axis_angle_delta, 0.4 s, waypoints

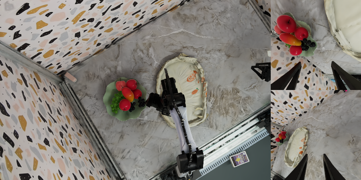R 274 -262 187, 72 32 -61, -4 -86 -50, 38. L 364 259 146, 17 37 -91, -72 -58 -37, 75. Camera 335 385 1430, 11 -7 -99, -50 -86 0

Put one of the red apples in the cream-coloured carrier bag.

right position: -1.2 0.3 -1.4; rotation: 0.01 0.93 0.37 2.9; gripper: 3.8
left position: 3.0 5.2 1.0; rotation: -0.01 0.10 -0.99 23.7; gripper: 7.7
